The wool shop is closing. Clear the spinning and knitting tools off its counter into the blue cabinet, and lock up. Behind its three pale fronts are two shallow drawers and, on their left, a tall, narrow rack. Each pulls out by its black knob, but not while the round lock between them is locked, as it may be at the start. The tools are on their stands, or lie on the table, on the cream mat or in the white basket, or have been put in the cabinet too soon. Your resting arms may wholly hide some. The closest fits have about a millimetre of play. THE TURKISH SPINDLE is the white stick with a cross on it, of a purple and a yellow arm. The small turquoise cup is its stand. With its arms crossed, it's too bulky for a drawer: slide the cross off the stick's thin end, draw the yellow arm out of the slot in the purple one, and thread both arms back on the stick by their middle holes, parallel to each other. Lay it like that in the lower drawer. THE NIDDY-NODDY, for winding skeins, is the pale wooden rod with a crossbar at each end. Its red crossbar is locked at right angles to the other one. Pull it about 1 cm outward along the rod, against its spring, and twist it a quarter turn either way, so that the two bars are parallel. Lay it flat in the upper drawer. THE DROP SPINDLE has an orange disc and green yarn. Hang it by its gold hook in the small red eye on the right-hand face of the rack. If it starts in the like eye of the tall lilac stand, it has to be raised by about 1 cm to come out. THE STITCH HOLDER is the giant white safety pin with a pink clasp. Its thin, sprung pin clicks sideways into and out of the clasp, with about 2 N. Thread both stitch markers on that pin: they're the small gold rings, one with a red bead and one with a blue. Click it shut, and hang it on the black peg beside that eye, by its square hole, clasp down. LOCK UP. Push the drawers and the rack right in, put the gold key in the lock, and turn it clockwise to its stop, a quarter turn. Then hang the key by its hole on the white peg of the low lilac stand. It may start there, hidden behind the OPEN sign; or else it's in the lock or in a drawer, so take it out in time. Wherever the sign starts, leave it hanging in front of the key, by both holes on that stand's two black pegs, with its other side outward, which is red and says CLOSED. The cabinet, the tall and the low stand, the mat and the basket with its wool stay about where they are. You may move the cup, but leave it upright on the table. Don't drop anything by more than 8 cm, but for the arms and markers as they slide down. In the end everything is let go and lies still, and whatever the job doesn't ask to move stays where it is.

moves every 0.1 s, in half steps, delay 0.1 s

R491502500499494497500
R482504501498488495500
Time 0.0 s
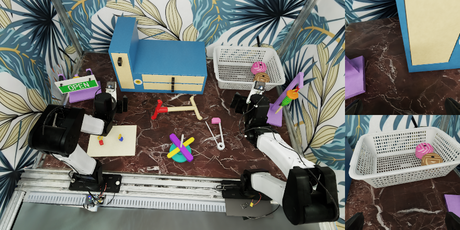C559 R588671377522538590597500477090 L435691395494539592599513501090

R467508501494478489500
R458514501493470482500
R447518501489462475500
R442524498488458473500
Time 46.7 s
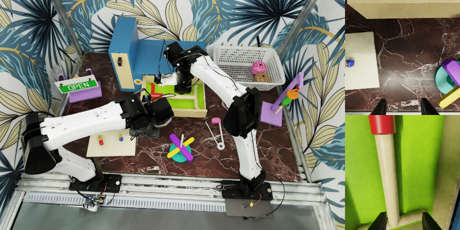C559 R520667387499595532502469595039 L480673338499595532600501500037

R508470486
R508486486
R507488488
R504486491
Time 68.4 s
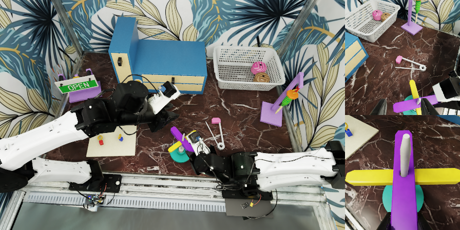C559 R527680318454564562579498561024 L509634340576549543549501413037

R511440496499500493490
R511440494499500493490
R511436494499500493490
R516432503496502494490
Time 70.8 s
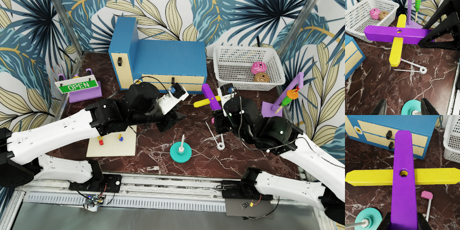C559 R548646341477563574595497532024 L516638342576550542548501412037

R496496498 L507502505
R493496497 L503500503
R493496497
R493496497
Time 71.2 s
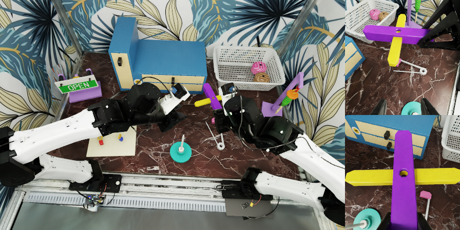C559 R548646341477563574595497532024 L516638342576549542548501412037

R493496497
R495496498
R496496498
hold
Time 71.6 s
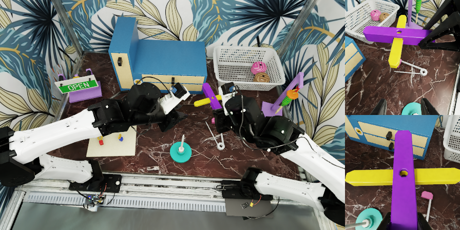C559 R547645340475563573594498534024 L516638343576549543549501413037

hold
hold
hold
hold
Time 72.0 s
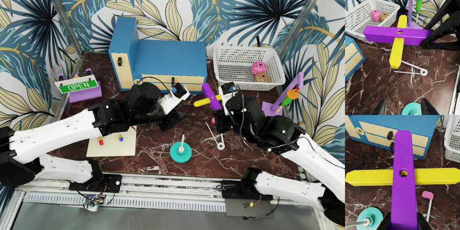C559 R547645340475563573594498534024 L517638343576549543549501413037

hold
L506500501498504499500
L514500502496508498500
L526502511496512498500
L533498519499514497500
L537490530502516496500
L543478532505518493500
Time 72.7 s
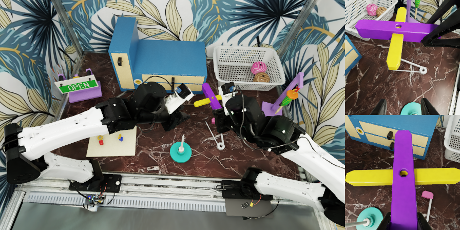C559 R547645340475563573594499534024 L520644346575553539546499411037

L546470535506518492500
L543470532506518492500
L532470521506514492500
L527474512506512492500
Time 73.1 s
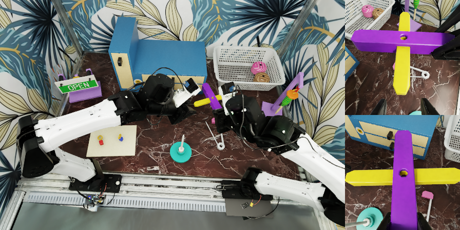C559 R547645340475563573594499534024 L526644352577553535542499409037

L525476509506512492500
L526476511506510492500
L524478510505508493500
L522478510505506493500
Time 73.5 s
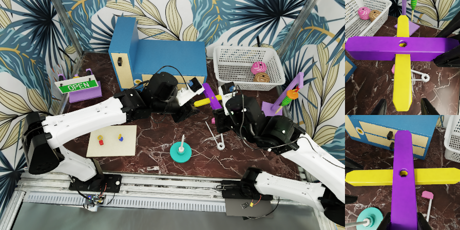C559 R547645340475563573594499534024 L529646353578553533540499408037

L521478507505506493500
L517478505505506493500
L517478505505506493500
L518476504505506493500
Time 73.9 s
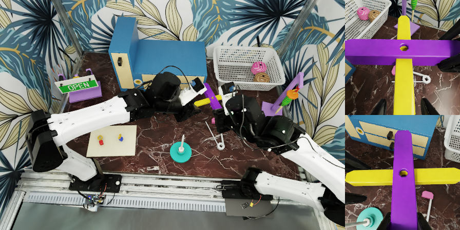C559 R547645340475563573594499534024 L531647354578552533539499408037

L514474502505506493500
L513474501504506495500
L508472501504504495500
L508472501504504495500
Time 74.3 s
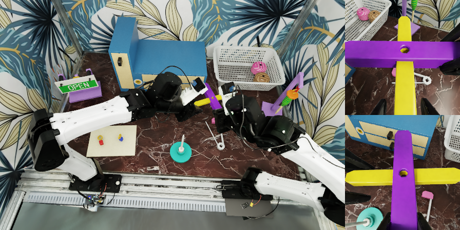C559 R547645340475563573594499534024 L532646354579552533539499408037

L506476501502504495463
L506478501502504495463
L505482498502504496483
L505484498502504496484
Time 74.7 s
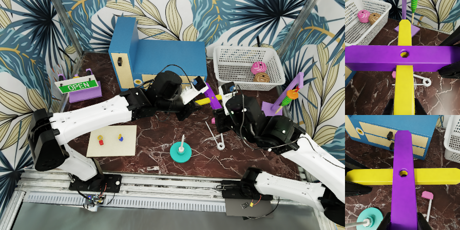C559 R547645340475563573594499534024 L532645354579551533539499408017

R498504499 L503486497502504496484
R498504499 L503488497
R499504497 L503488497
R499504497 L503488497
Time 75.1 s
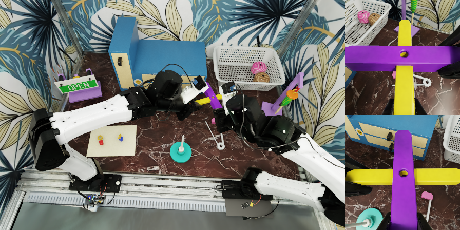C559 R547645340475563574594499534024 L533645354579551533539500408017

R499504497 L503490497
R498506499 L504490495
R499506497 L503490497
R501506498 L503490499
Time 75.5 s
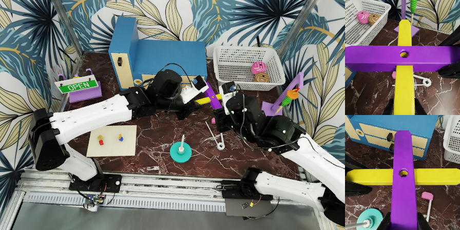C559 R547645340475563574594499534024 L533645355580551533538500408017

R501506498 L503490499
R501506498 L503492499
R501506498 L502492501
R501506498 L502492501
R501506498 L502494501
R501506498 L500494500
R501506498 L500494500
R503506499 L500494500
R501506498 L500494500
R501506498 L500494500
R501506498 L500494500
R501506498 L500494500
R501506498 L500494500
R501506498 L500496500
R503506499 L500496500
R502506501 L500498500500498500490
R501506498
R499506497 L500500500
R501504498 L498502499
R503504499 L495502498499496502490
R501504498 L492502499
R501504498 L486502496
R501504498 L481502494
R501504498 L474502491
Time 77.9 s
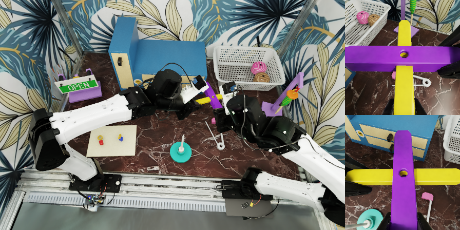C559 R547644340474562574594499534024 L532645354580551532538499407017

R501504498 L467502490
R504504502 L465502489
R509502504500506496490 L466502492
R511502505502506496490 L471500492
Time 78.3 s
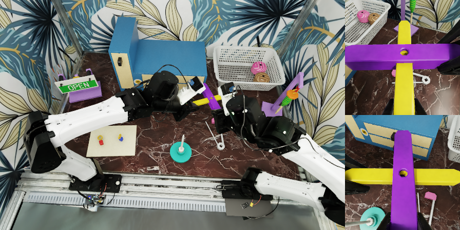C559 R546645340472563573593500536024 L529645353580551533538500408017

R511500505502506496490 L474500491
R511498505501506498490 L472498490
R509498504 L474500491
R509498504 L475500491
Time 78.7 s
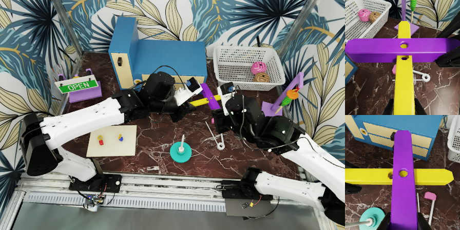C559 R546645340473563573594500535024 L527645352579551533539499408017

R507498503 L480502491
R505498502 L484502493
L485502494
L487502494
